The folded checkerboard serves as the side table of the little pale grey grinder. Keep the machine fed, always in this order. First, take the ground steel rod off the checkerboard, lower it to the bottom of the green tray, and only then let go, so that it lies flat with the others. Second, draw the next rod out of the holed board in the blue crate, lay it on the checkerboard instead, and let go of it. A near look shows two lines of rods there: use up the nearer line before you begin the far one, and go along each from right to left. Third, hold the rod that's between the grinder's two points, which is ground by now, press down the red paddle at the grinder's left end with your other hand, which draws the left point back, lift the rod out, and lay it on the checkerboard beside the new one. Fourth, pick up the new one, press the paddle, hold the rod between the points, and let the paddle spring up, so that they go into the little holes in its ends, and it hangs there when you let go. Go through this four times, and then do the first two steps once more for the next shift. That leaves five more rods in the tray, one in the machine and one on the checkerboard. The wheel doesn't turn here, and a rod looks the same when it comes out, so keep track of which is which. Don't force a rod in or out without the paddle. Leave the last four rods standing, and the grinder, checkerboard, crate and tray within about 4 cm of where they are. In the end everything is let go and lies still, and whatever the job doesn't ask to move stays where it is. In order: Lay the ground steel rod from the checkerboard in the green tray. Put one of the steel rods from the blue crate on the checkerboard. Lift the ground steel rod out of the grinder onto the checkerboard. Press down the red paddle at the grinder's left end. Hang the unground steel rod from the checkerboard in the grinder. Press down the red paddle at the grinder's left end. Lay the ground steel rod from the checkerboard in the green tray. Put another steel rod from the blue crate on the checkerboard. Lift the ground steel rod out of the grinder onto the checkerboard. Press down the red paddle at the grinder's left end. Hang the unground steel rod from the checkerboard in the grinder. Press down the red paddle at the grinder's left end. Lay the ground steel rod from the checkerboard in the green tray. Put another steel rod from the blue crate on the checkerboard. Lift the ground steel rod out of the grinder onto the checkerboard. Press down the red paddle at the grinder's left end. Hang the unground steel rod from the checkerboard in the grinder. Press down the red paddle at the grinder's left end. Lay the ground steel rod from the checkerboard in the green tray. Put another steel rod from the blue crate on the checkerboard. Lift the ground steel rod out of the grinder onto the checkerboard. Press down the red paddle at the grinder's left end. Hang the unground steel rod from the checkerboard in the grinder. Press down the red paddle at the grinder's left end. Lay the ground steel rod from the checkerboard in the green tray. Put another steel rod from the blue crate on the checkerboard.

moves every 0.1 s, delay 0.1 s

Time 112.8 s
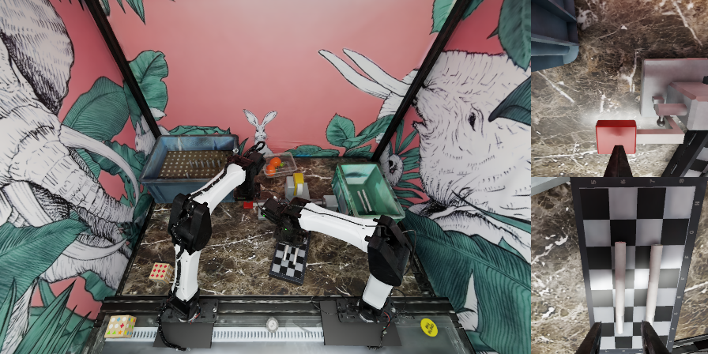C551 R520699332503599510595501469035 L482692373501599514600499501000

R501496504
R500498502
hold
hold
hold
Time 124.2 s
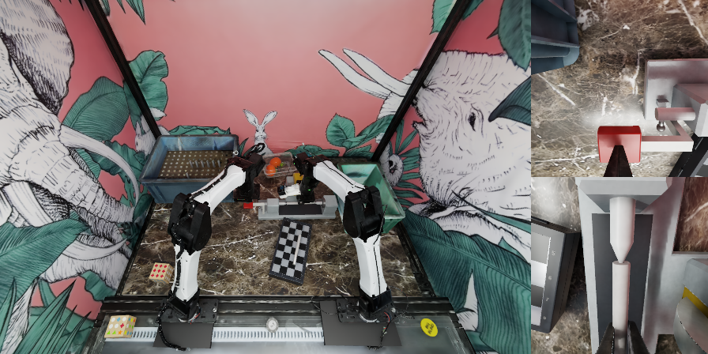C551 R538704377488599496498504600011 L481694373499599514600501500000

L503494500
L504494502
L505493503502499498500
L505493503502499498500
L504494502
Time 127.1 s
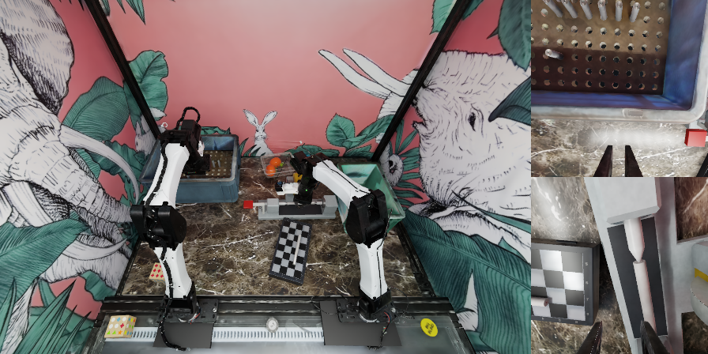C551 R534696369489599495526507596033 L435665389502595532600495507013

R501493461501546493500 L436516546510506505500
R501495462502547493506 L446525542508506505500
R501496463503548494506 L455529539507506504500
R501495462504548494500 L472532533505506503500
R501493463505548495500 L484534528503505502500
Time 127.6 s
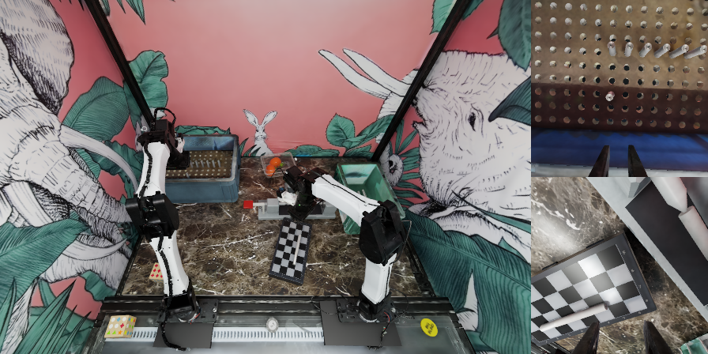C551 R531695351495600498571505570039 L413673402499592538600499506017

R501492464506548495500 L492529521501504501500
R502494464506549496500 L496529515499503500500
R503496463507549496500 L497523510
R504496463507549497500 L497515508
R505500467508548497505 L498509506
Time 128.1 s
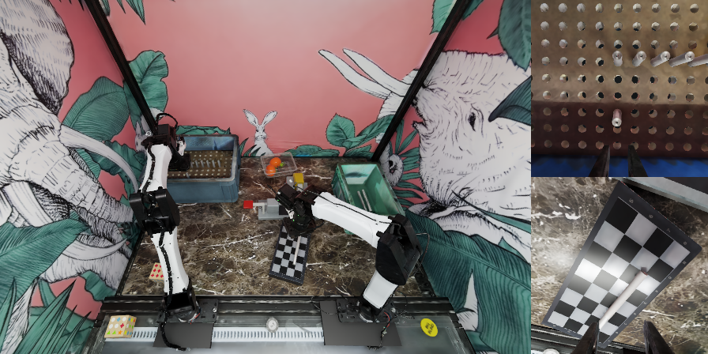C551 R527694334498600503597502523039 L410681407499593537600500503017

R505504472509546498505 L498508506
R507509481508538498500 L498508506
R508512489508531498500 L498508505
R508507498507521498500 L498508504
R508502503507512498500 L498508502
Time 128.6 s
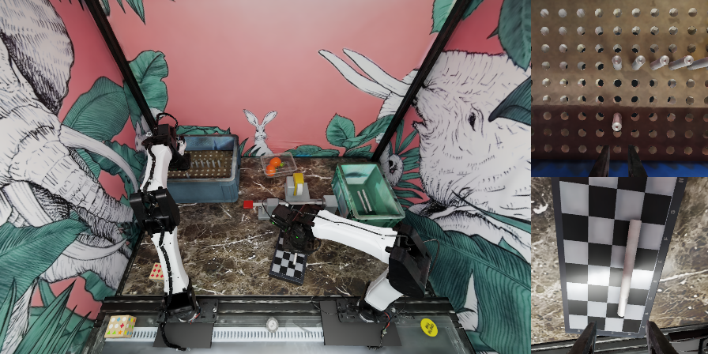C551 R526698323501600507598501479043 L410681408499592539600500502017

R507497505506506497500 L498506500
R509496504505503497500 L498504499
R510497503505502496500
R510497503505501496500
R509497502504500496500
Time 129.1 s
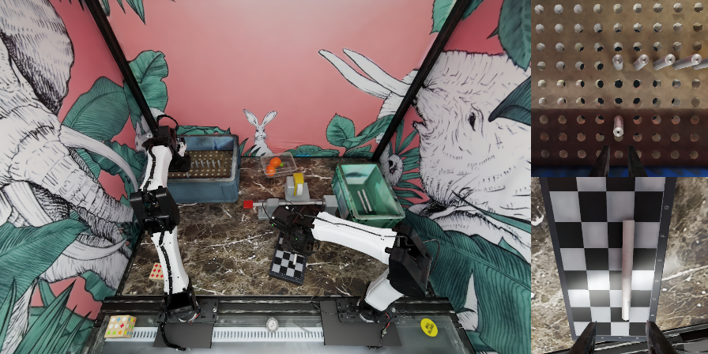C551 R526698324501600510596502471043 L410684409499592538600500501017

R507498501502500497500
R505500500
R504500499
R503501499
R501500499
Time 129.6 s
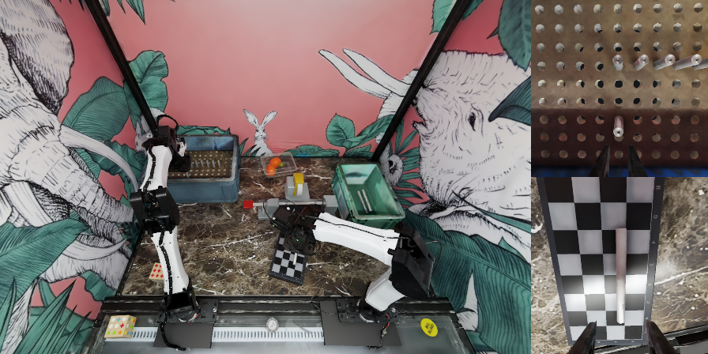C551 R528697324503599513596501471043 L410684409499592538600500501017

R501500499
hold
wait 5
R499505500
R498510501500499500500
R497518501
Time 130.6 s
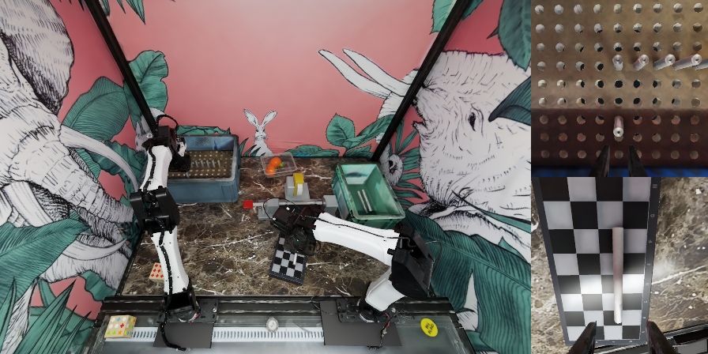C551 R528698324504599512596500471043 L410684409499592538600500501017

R496523503
R495526504500498501500
R494527505
R494525505
R494522504
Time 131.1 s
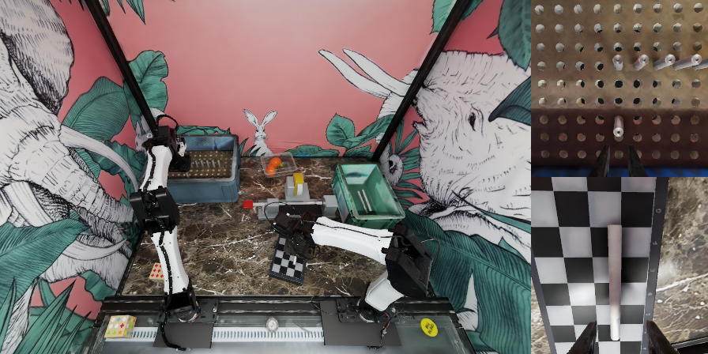C551 R529705323504599512596499471043 L410684409499592538600500501017

R495518503
R495516502
R496514502
R497513501
R498511501
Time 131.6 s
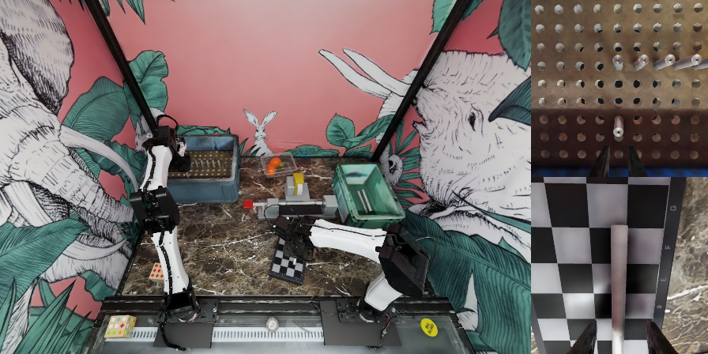C551 R528709324503599513596501472043 L410684409499592538600500501017

R498510501
R498508501
R498508501
R499508500
R499508500
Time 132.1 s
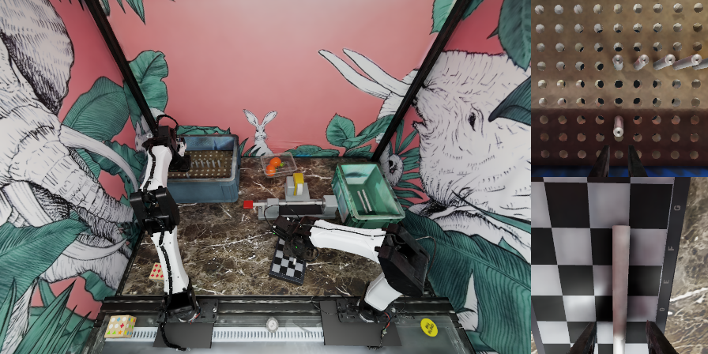C551 R528710324503599514596501472043 L410684409499592538600500501017

R499507500
R499504500
hold
hold
hold
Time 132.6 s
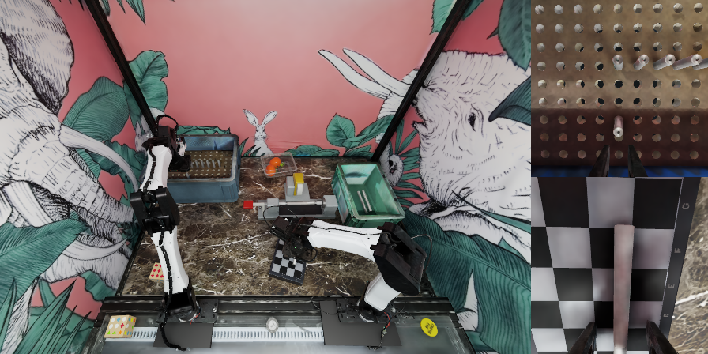C551 R528711324504599513596500473043 L410684409499592538600500501017

R500501500500500500460
R499501500500500500460
R501501500500500500478
R500500500500500500490
R500500500500500500490
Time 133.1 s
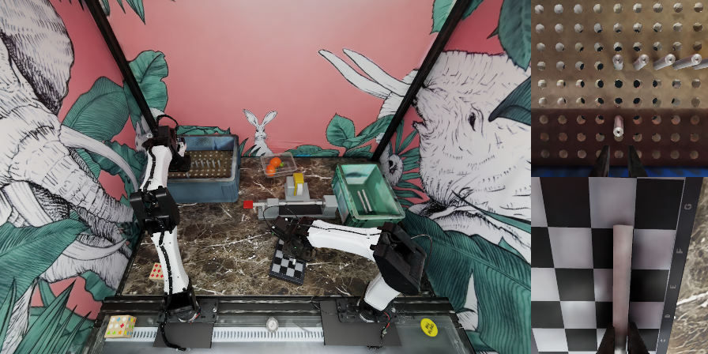C551 R528711324503599513596500473011 L410684409499592538600500501017

R500500499500500500490
R500500500
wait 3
R500496499
R500491500
R500480500
R500468500
R502454503
R504445506
R518444514501498501490
R531448520501496500490
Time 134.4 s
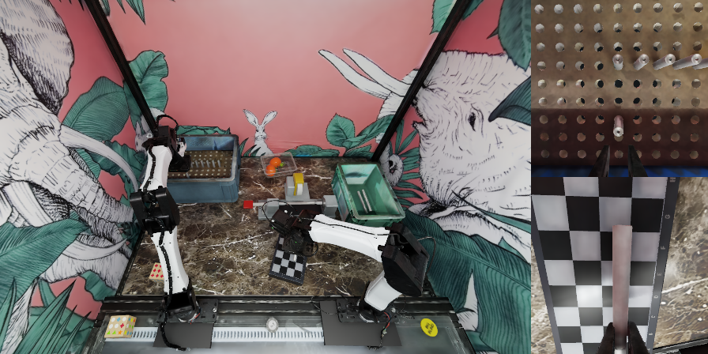C551 R528702326503599512596500473011 L410684409499592538600500501017

R547453529500494498490
R554455533500492498490
R556455537500489498490
R556455538501487499490
R555457538501486499490
